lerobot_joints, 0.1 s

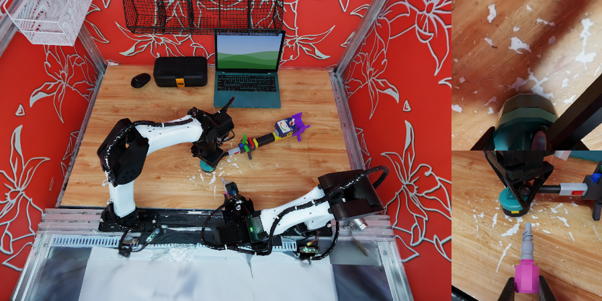R joints 104 83 33 -24 58 71, 82 -47 68, 79 33 -51, 39 -92 2, 21. L joints -48 111 79 -58 2 -12, 228 33 39, -2 -2 -100, -59 -81 3, 62. Camera -154 -33 869, 46 0 -89, 2 -100 1
{"right_j1.pos": 104.1, "right_j2.pos": 82.7, "right_j3.pos": 32.7, "right_j4.pos": -24.0, "right_j5.pos": 58.3, "right_j6.pos": 71.3, "right_grip.pos": 21, "left_j1.pos": -48.3, "left_j2.pos": 110.7, "left_j3.pos": 79.1, "left_j4.pos": -57.7, "left_j5.pos": 1.9, "left_j6.pos": -12.2, "left_grip.pos": 64}

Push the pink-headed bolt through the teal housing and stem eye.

{"right_j1.pos": 104.1, "right_j2.pos": 82.7, "right_j3.pos": 32.7, "right_j4.pos": -24.0, "right_j5.pos": 58.3, "right_j6.pos": 71.3, "right_grip.pos": 17, "left_j1.pos": -48.2, "left_j2.pos": 111.3, "left_j3.pos": 79.8, "left_j4.pos": -58.9, "left_j5.pos": 1.5, "left_j6.pos": -12.3, "left_grip.pos": 52}
